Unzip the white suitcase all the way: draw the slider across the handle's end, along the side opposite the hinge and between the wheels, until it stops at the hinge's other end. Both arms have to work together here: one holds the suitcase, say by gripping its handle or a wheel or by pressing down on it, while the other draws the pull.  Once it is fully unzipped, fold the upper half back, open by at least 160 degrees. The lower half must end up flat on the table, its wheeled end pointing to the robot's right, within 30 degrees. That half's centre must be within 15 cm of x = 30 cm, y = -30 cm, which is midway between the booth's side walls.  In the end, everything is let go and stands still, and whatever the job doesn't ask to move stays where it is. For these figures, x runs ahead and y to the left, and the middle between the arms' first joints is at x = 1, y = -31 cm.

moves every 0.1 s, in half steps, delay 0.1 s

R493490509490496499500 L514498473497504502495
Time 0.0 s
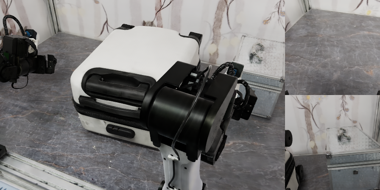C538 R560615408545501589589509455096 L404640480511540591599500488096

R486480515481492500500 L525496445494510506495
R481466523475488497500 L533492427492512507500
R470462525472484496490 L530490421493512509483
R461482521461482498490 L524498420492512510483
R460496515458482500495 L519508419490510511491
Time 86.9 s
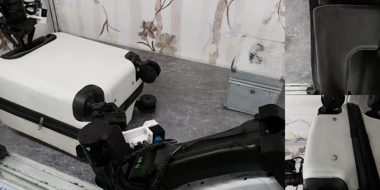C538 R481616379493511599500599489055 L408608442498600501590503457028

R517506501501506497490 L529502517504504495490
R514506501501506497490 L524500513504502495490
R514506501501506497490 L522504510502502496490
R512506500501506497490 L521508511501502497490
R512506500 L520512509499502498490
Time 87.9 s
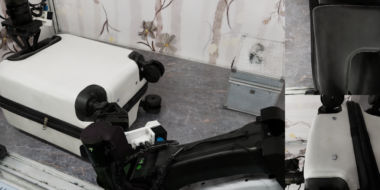C538 R482616379494510599499599490055 L410610444499600499589500455028

R504504500 L508514502
R504502500 L508514502
R503504501 L508514502
R503504501 L508514502
R503504501 L508514502
R504502500 L508514502
R504502500 L508514502
L508514502
R503504501 L508514502
R503504501 L508514502
L508514502
R502500499499500498523 L508514502
R502500499499500498523 L508514502
R502502499501500497517 L508514502
R500506500 L508514502
R500506500 L508514502
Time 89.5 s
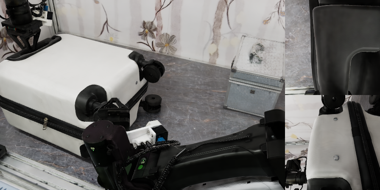C538 R483615379495509599498600490077 L410610444499600499589500455028

R500506500 L508514502
R500506500 L508514502
R500504500 L508514502
R487502475499488498500 L508514502
R476496449500474500500 L508514502
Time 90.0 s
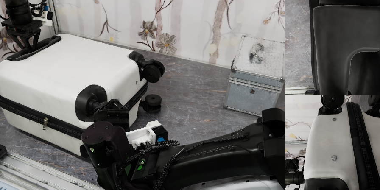C538 R483616378494510599500600490077 L410610444499600499589500455028

R469496432500464500500 L508514502
R475498431500466500500 L508514502
R479508445499474487500 L508514502
R478510455501480478500 L508514502
R477502474501492471500 L508514502
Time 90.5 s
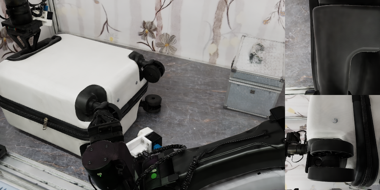C538 R475616366469510595504600491077 L410610444499600499589500455028

R473496486502498464500 L508514502
R467498496501502460492 L508514502
R465500500501502460492 L508514502
R463504504500502461486 L508514502
R459504506497502460490 L508514502
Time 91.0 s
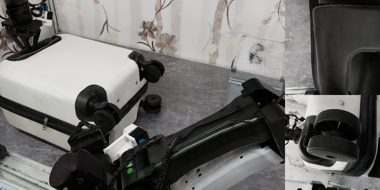C538 R468617363471516594532595494068 L410610444499600499589500455028

R454506509496502458486 L508514502
R450508509496502458491 L508514502
R446510511498502457485 L508514502
R444512512498504454489 L508514502
R442510516498506454485 L508514502
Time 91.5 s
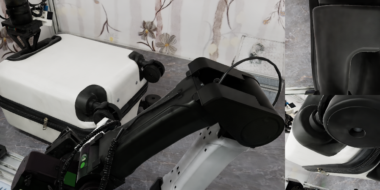C538 R458621365480524595559581492045 L410610444499600499589500455028

R437510519498506454491 L508514502
R440514520499506456492 L508514502
R447514520500506458500 L508514502
R456512517502506464500 L508514502
R464508514501504471500 L508514502
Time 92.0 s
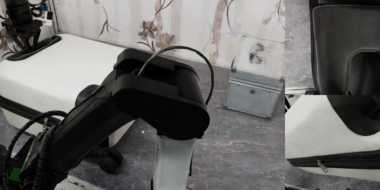C538 R445625368491527596577563490030 L410610444499600499589500455028

R473504514502504476500 L508514502
R479500512503504477500 L508514502
R483498510503504482500 L508514502
R487498510502504485500 L508514502
R490498511503504486500 L508514502
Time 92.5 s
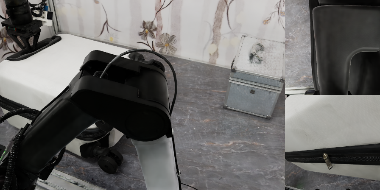C538 R438627370495528596584553489030 L410610444499600499589500455028

R488496512503504486500 L508514502
R487496510505504485500 L508514502
R491494508504504488500 L508514502
R497492507504504491500 L508514502
R502488508505504492500 L508514502
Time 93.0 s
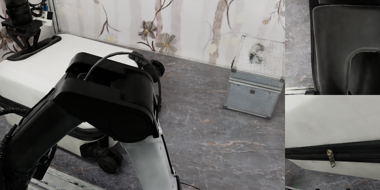C538 R435629371498528596587548488030 L410610444499600499589500455028

R504488507504504495500 L508514502
R503488505505504497500 L508514502
R501488506505504497500 L508514502
R501490506 L508514502
R503492505 L508514502
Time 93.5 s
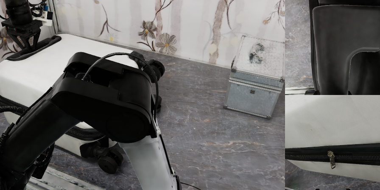C538 R435628371499528596588545488030 L410610444499600499589500455028

R503496501 L508514502
L508514502
L508514502
L508514502
L509514504
